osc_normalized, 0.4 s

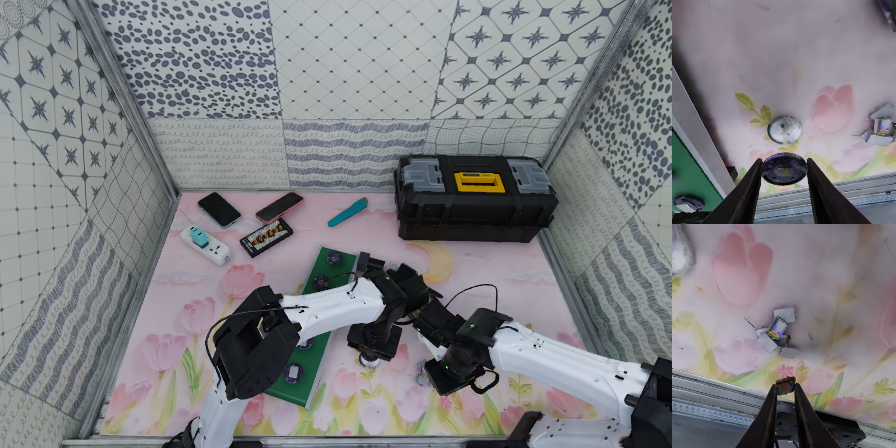R 136 -173 62, 0 1 -100, 40 -92 -1, 16. L 205 -22 60, -2 2 -100, -36 -93 -1, 43. Camera -111 59 887, 64 0 -77, 0 -100 0

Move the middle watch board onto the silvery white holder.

[-0.042, -0.018, 0.006, 0.003, -0.001, -0.246, 0.74, -0.001, -0.001, -0.053, -0.003, -0.003, -0.010, 0.27]
